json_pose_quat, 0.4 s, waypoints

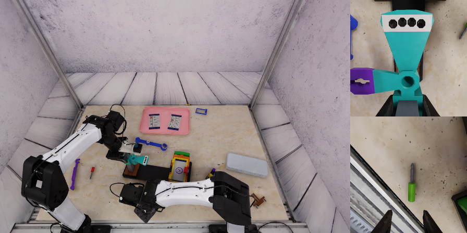R 82 45 70, 10 15 -98, 79 -62 -2, 38. L 282 156 143, -4 -29 -96, -99 17 -1, 32. Camera -133 -67 892, 66 0 -75, 0 -100 0
{"right": {"position": [0.082, 0.045, 0.070], "rotation": [0.048, -0.895, -0.436, -0.077], "gripper": 0.038}, "left": {"position": [0.282, 0.156, 0.143], "rotation": [0.111, 0.638, -0.756, 0.099], "gripper": 0.032}}

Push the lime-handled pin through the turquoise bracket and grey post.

{"right": {"position": [0.082, 0.035, 0.050], "rotation": [0.027, -0.897, -0.436, -0.062]}, "left": {"gripper": 0.028}}
